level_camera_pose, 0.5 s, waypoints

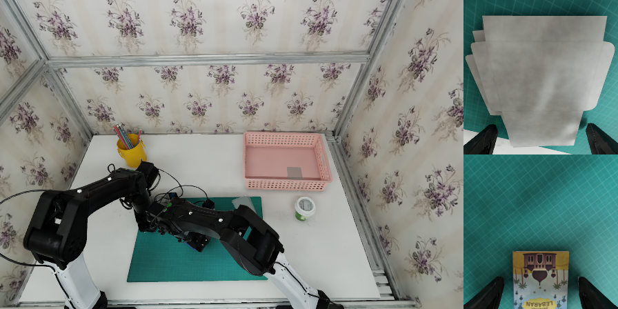R -121 862 366, 21 95 25, 79 -1 -61, 74. L -298 859 424, -1 100 -1, 40 -1 -92, 87. Camera 881, 0 76 64, 100 0 0
R470715341521595525579499439074 L426715356499600499540499408087

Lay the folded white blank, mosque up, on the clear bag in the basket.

R470716341521595525579499439067 L425715356499600499540499408079
